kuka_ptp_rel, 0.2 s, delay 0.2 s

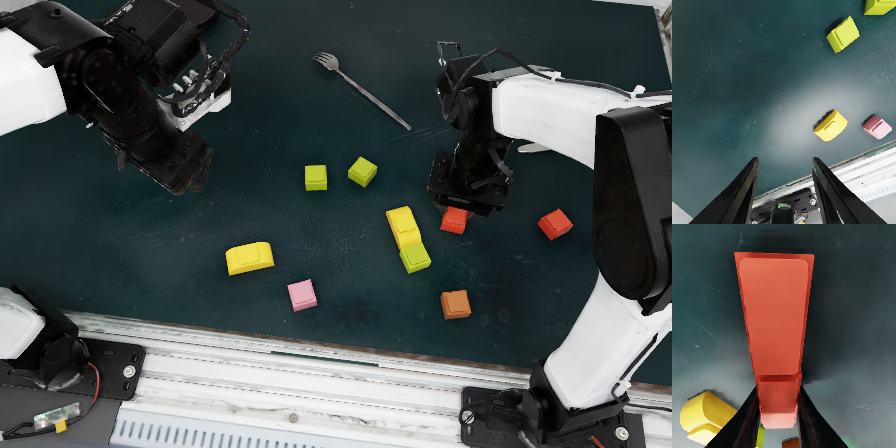R joints 21 104 64 -51 0 31, 283 -191 17, -1 -1 -100, -15 -99 1, 31. L joints -30 78 64 -65 0 0, 230 175 134, 16 -9 -98, -49 -87 0, 54. Camera -106 -56 700, 45 5 -89, 12 -99 1

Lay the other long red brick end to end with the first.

R: PTP_REL {A1 -0.01, A2 0.10, A3 0.03, A4 0.01, A5 0.00, A6 -0.01}
R: GRIP(0.0)
L: GRIP(53.6)
